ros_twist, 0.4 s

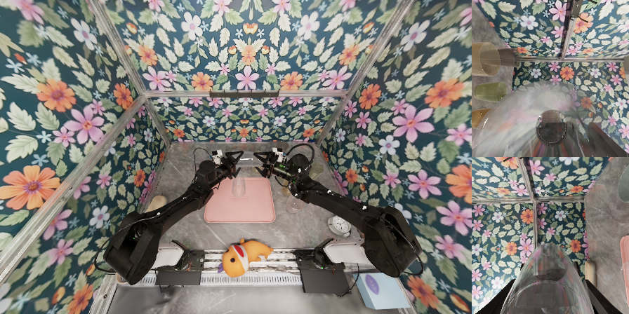R 356 -30 289, 53 84 -5, -5 -2 -100, 65. L 362 41 286, 66 -75 -1, 1 -1 100, 80. Camera -46 64 803, 63 0 -78, -1 -100 0

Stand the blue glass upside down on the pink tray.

right_twist: {linear: {x: -0.001, y: -0.001, z: 0.000}, angular: {x: 0.00, y: 0.00, z: 0.00}}
right_gripper: {position: 0.054}
left_twist: {linear: {x: 0.000, y: 0.001, z: 0.001}, angular: {x: 0.00, y: 0.00, z: 0.02}}
left_gripper: {position: 0.093}
